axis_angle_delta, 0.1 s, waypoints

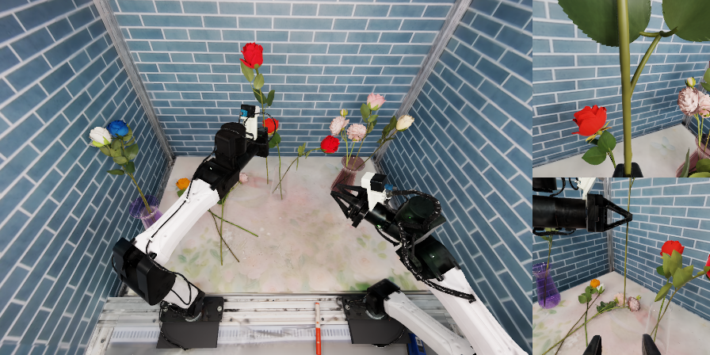R 215 -137 398, 67 74 0, 74 -67 0, 28. L 414 67 450, 88 -46 -9, -44 -88 15, 4. Camera -145 73 876, 65 -2 -76, -1 -100 1

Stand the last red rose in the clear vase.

right position: -0.1 0.0 0.1; rotation: 0.42 -0.57 -0.70 0.5; gripper: 2.8
left position: 1.3 -2.6 4.6; rotation: -0.13 -0.94 -0.32 10.3; gripper: 0.0
